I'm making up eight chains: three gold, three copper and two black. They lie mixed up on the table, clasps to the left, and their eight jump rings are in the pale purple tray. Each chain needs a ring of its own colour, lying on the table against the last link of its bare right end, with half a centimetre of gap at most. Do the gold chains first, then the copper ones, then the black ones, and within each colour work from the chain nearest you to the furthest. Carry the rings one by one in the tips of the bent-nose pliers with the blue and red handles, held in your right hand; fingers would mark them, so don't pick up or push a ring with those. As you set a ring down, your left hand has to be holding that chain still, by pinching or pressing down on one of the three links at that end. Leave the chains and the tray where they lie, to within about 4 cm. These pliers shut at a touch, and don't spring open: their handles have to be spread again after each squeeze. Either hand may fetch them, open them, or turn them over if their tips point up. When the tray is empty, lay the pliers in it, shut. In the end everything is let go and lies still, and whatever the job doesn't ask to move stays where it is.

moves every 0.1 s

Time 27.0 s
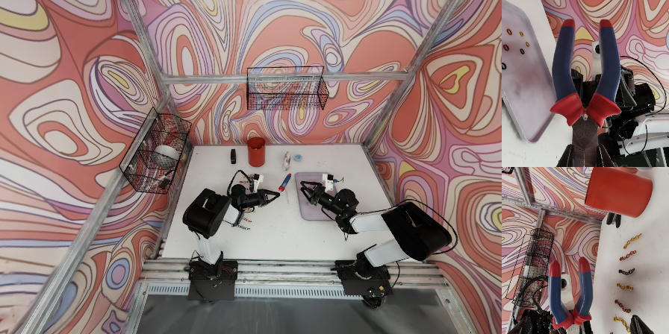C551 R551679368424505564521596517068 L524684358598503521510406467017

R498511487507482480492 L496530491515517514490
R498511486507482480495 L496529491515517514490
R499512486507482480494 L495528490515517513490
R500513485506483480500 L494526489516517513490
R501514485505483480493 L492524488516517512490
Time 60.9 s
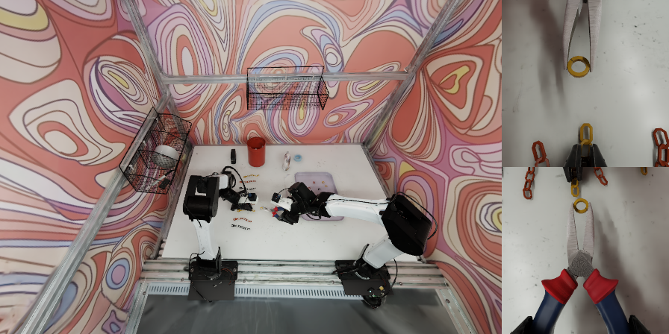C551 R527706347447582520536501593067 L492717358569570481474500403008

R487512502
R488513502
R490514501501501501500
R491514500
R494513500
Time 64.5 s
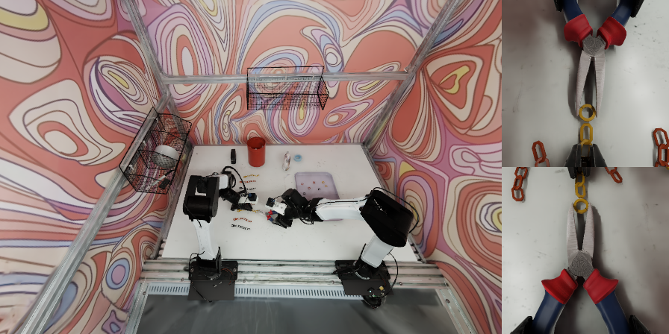C551 R521715347445581522536500593069 L492716358569570481474500403008

hold
hold
R502502498499500499496
R502501498499500499504
R502500498
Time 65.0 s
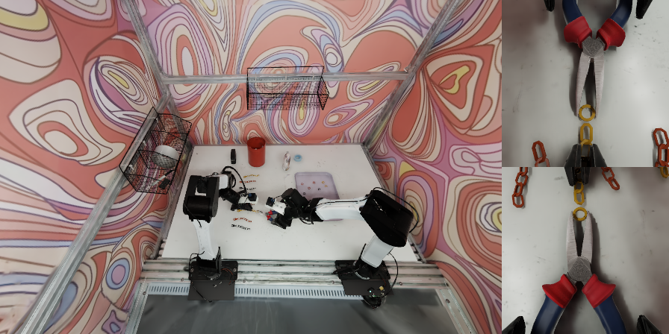C551 R520714348444580522536499593081 L492716358569570481474500403008

R500486499502499502500
R498472501504499504500
R498463501504499504500
R499458500503500503500
R505469498500499499500
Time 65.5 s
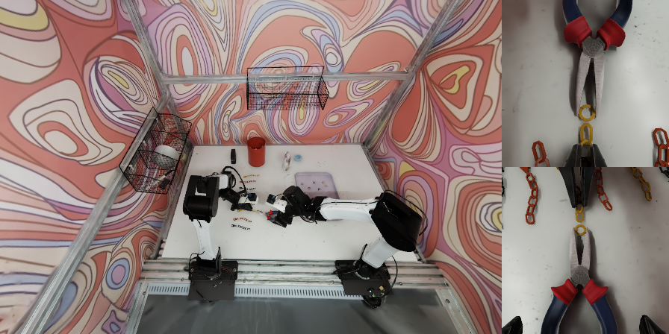C551 R519706348441577525536498593083 L492716358569570481474500403008

R511481495497499496500
R518494491495499493494
R521500490495499492494
R515500493497499494489
R510499496499499497489
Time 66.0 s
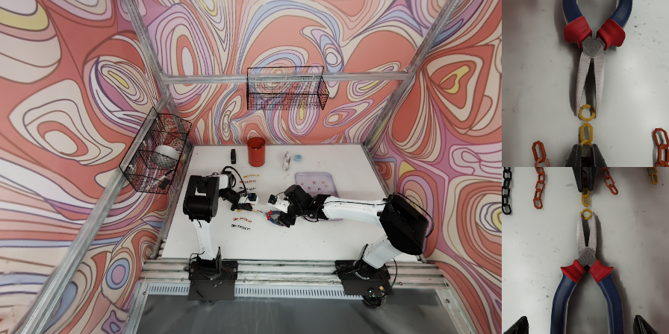C551 R523705345446582520536500593072 L492716358569570481474500403008

R506499499500499498489
R505500500500499499489
R506505500500499499489
R505509500500499499489
R505515500500499499489
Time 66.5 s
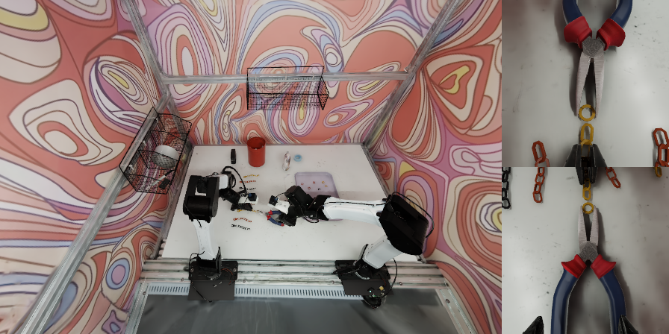C551 R524707344447582520536501593051 L492716358569570481474500403008

R503516502501499500489
R502517502501499500489
R502514503501499500489
R501509504501499500489
R501507504501499500489
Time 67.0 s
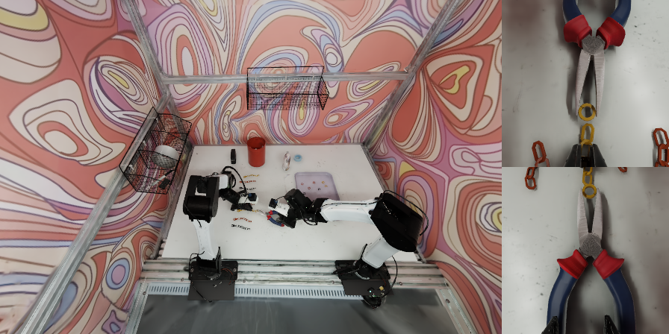C551 R524712344447582520536501593030 L492716358569570481474500403008

R502509503501499500489
R504512502501499499489
R505515501500499498489
R505512501500499498489
R504506502500499499491
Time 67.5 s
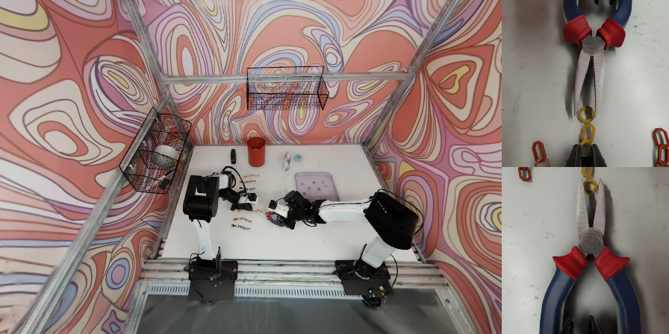C551 R524716344447582520536501593009 L492716358569570481474500403008

R503502503501499500493
R503502502501499499495
R504502502
R504502502
R504502502
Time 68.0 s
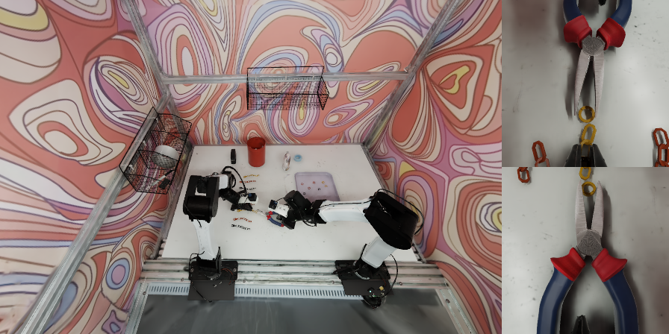C551 R524715345447582521536500593000 L492716358569570481474500403008

R503502501
R502502499
R501502498
R501502498
R501502498
R501501499
R501501499
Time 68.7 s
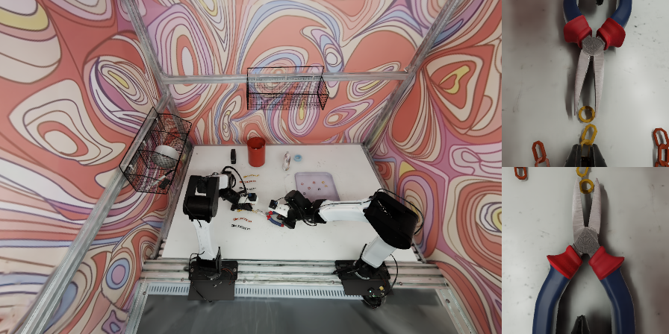C551 R525716345447582520535499594000 L492716358569570481474500403008

hold
hold
hold
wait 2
R500499500500500501540
R500500500500500501540
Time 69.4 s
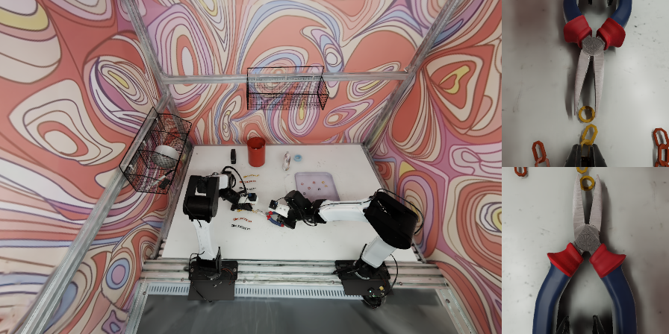C551 R525716345447583520535499594028 L492716358569570481474500403008

R500500500500500501529
R500499500500500501507
hold
hold
hold
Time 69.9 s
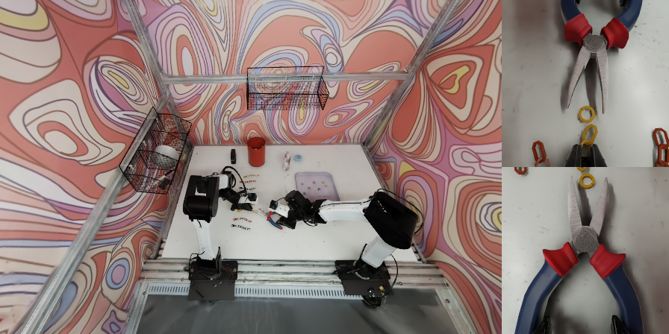C551 R525716345447583520535500594042 L492716358569570481474500403008

R499499500500500500494
R499498500500500500494
R497485502503500503489
R494471504505500506490
R495461504505500506493
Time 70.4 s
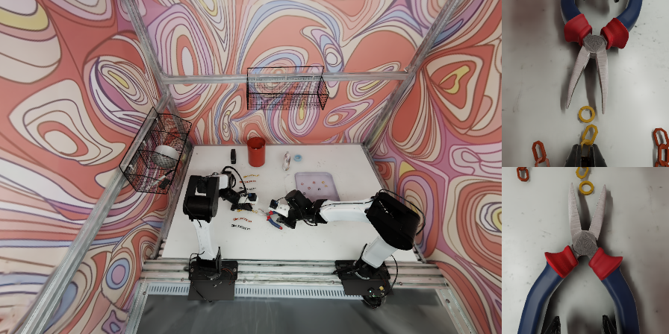C551 R525714345446581521535499594029 L492716358569570481474500403008

R496455503504500504500
R494466500501504502500
R492477497499507500500
R493489494498512498506
R492493491498515498506
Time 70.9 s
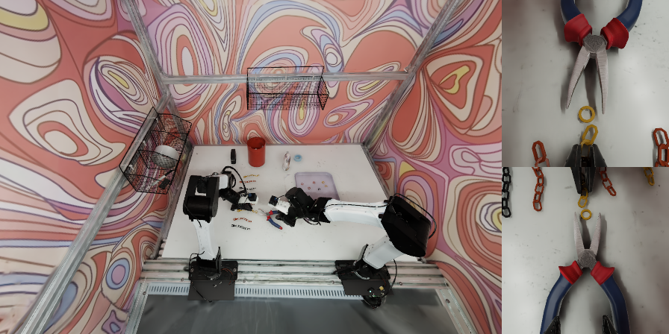C551 R523706344445580524539500592031 L492716358569570481474500403008

R490492494499518498507
R490491498499519499500
R488492498500523499507
R487495497500526498505
R491501498500521497500
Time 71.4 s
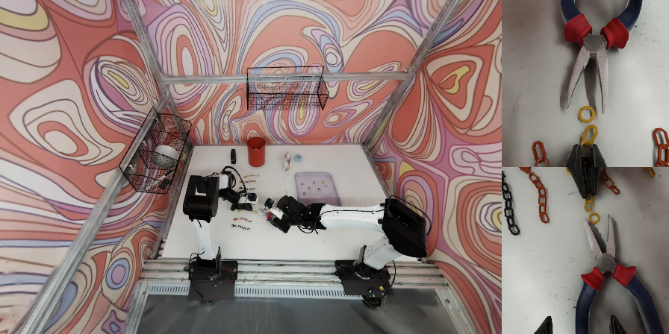C551 R518705339451582531554501584041 L492716358569570481474500403008

R497503503500516498500
R504507509501509499500
R504509509502504499500
R503514507
R502517506
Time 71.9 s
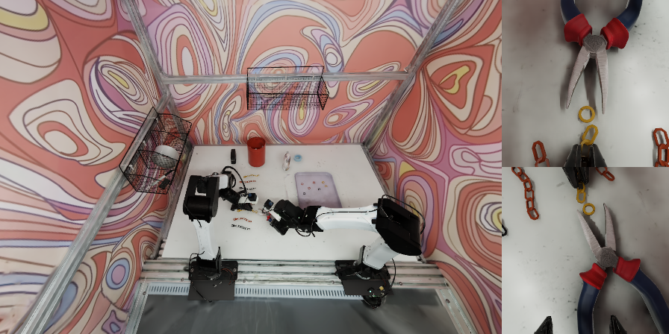C551 R518709339456583533562501579041 L492716358569570481474500403008

R499515506
R497510506503501501500
R497504506503501502500
R497504505503501501500
R497505505503501501500
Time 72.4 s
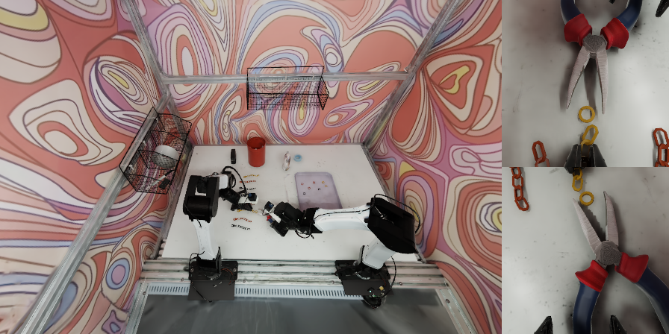C551 R518714339456583534562501578041 L492716358569570481474500403008

R498508505
R499509504
R499506504
R498502505
R498499505
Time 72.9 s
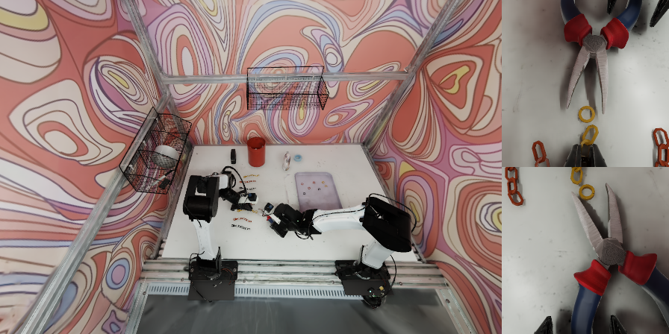C551 R518716339456583534562501578041 L492716358569570481474500403008

R498499504
R499500504
R499500504
R500500504
R500499503
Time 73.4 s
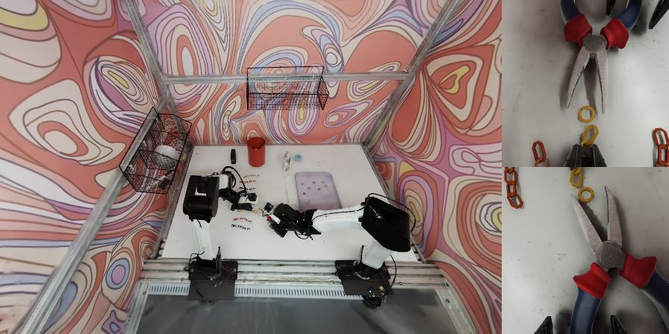C551 R518716339456583535562501578041 L492716358569570481474500403008

R500499503
hold
hold
hold
hold
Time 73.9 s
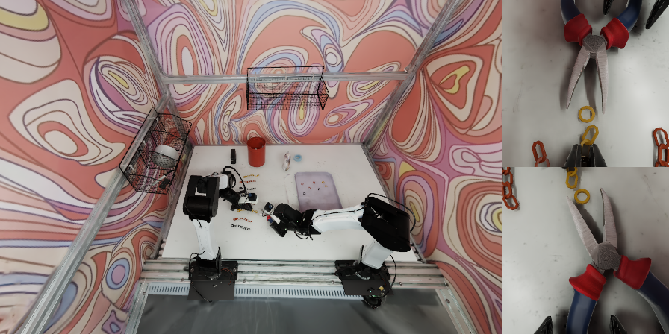C551 R518716340456582536563499578041 L492716358569570481474500403008

hold
R499499500500500500492
R499499500500500500492
R499499500500500500484
R499499500500500500484
R499499500500500500484
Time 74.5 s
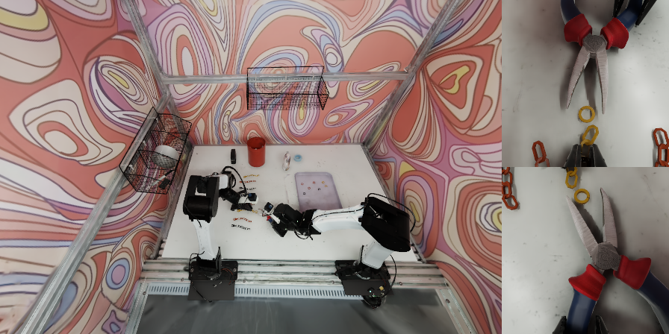C551 R518716340456582536563499578018 L492716358569570481474500403008

R499499500500500500487
R499499500500500500489
R499499500500500500493
R500499500500500500493
R497486501502500504493
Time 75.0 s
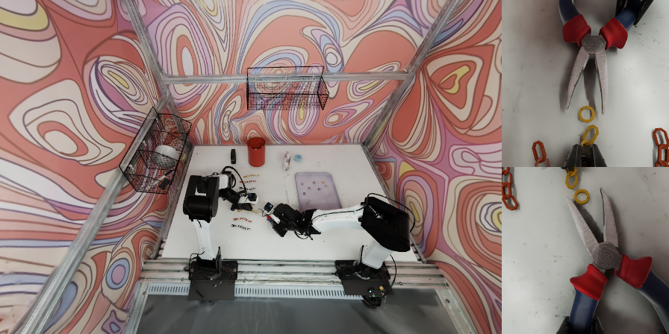C551 R518716340456582536563499578016 L492716358569570481474500403008

R494473503504500509490
R495462503504500508490
R495450503504500508490
R499451504503502506490
R503455506502505505490
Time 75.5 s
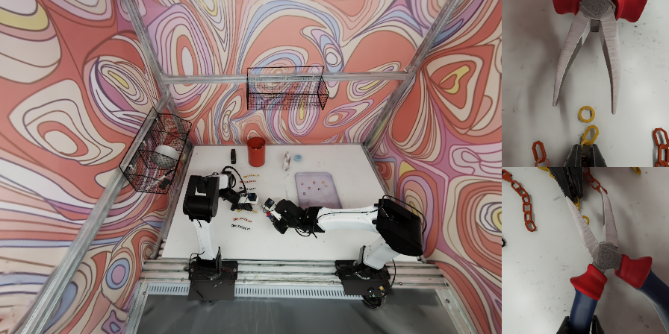C551 R517706341453579538563500578016 L492716358569570481474500403008

R515468509501512503490
R526479512500518502490
R534485517499523502490 L500500500500500500519
R538488520499526502490 L500500500500500500519
R541491520499528502490 L500500500500500500511
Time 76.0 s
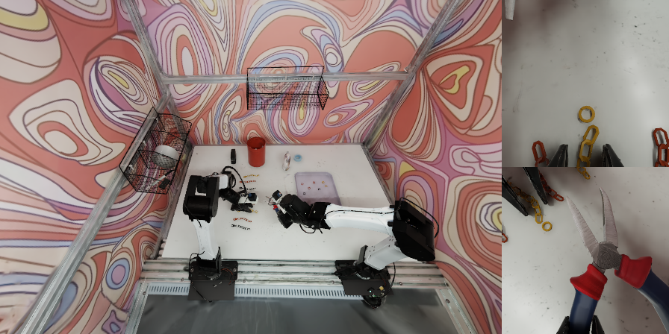C551 R526700346462580546578501563016 L492716358569570481474500403026

R542494519499528502490
R543495517499529502490 L500494502503500499500
R544495518500529502490 L501488504505500499500
R543494518500529501490 L501481505507500499500
R544494517500529501490 L501477505507500499500
